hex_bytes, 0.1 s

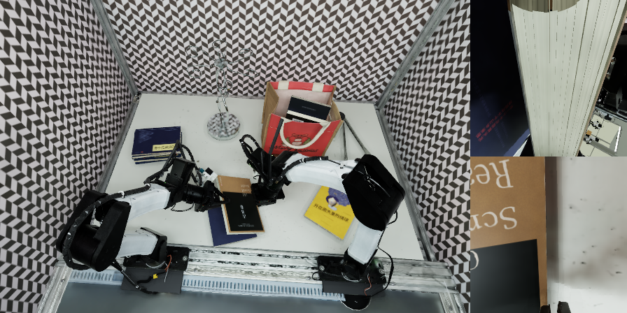R 88 834 358, -22 97 -9, 95 23 22, 3. L -33 793 347, 87 49 -1, 49 -86 13, 12. Camera 867, 0 83 55, 100 0 0

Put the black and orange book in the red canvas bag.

80B82770D8C18B66FDD6D7DB89C79D7B67F57E2FFF
